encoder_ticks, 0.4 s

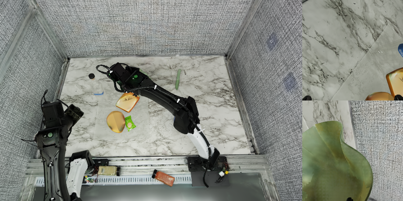R joints 54 129 129 -53 46 -41, 422 60 235, 83 -10 -55, 53 -16 83, 7. L joints 12 38 49 -59 -1 -37, 194 350 208, 65 15 -74, 61 -68 40, 82. Camera -167 -19 965, 50 0 -87, -2 -100 -1
2660,3513,3520,1449,2576,1577,7,2187,2476,2611,1372,2035,1628,82

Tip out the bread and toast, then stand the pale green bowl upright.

2596,3504,3554,1426,2468,1570,0,2187,2476,2611,1372,2035,1628,84
